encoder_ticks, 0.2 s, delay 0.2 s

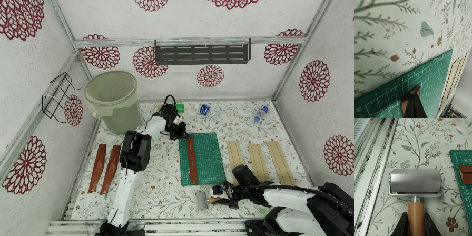R joints 31 72 10 4 -41 -45, 126 -99 23, 1 77 -64, 100 -1 0, 23. L joints -23 148 120 -42 39 -30, 470 -15 26, 0 -69 -72, -2 -72 69, 0. Camera -104 68 878, 64 -3 -77, -7 -100 -2
2402,2872,2163,2091,1577,1540,23,1786,3730,3413,1571,2497,1704,0

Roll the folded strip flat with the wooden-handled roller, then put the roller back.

2522,2669,2204,1948,1754,1812,0,1790,3740,3404,1589,2499,1705,0
